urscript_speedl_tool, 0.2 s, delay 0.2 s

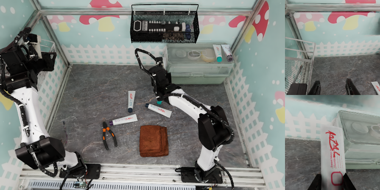R 104 731 640, 12 40 91, 98 -18 -5, 29. L -410 546 582, 10 35 93, 99 -4 -10, 30. Camera 970, 0 83 56, 100 0 0

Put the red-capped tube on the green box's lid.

speedl(in_tool([0.020, 0.123, -0.009, 0.10, 0.02, -0.05]), a=5) # right
rq_move(207) # right
speedl(in_tool([-0.045, 0.090, 0.034, -0.24, -0.13, 0.24]), a=5) # left
rq_move(156) # left
